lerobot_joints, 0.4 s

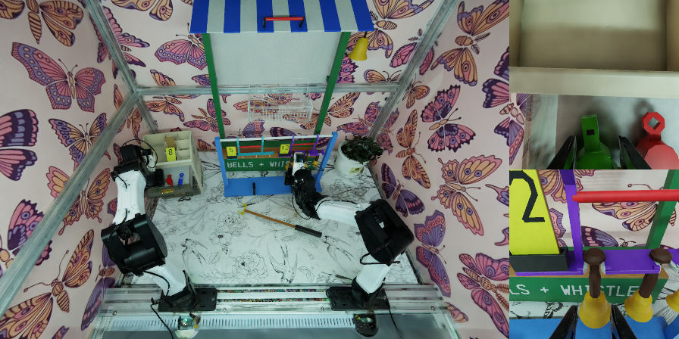R joints 33 103 56 35 30 6, 473 -107 203, 98 3 -19, 3 -100 0, 26. L joints 24 97 88 -52 6 12, 392 461 205, 48 10 -87, 19 -98 -1, 35. Camera -115 62 903, 63 0 -78, -1 -100 -1
{"right_j1.pos": 32.7, "right_j2.pos": 103.0, "right_j3.pos": 55.7, "right_j4.pos": 35.0, "right_j5.pos": 29.7, "right_j6.pos": 5.8, "right_grip.pos": 29, "left_j1.pos": 23.6, "left_j2.pos": 97.3, "left_j3.pos": 88.4, "left_j4.pos": -52.1, "left_j5.pos": 5.7, "left_j6.pos": 12.0, "left_grip.pos": 39}

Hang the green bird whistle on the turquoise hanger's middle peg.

{"right_j1.pos": 32.7, "right_j2.pos": 103.0, "right_j3.pos": 55.7, "right_j4.pos": 35.0, "right_j5.pos": 29.7, "right_j6.pos": 5.8, "right_grip.pos": 30, "left_j1.pos": 23.4, "left_j2.pos": 97.3, "left_j3.pos": 88.6, "left_j4.pos": -52.1, "left_j5.pos": 5.3, "left_j6.pos": 11.2, "left_grip.pos": 52}
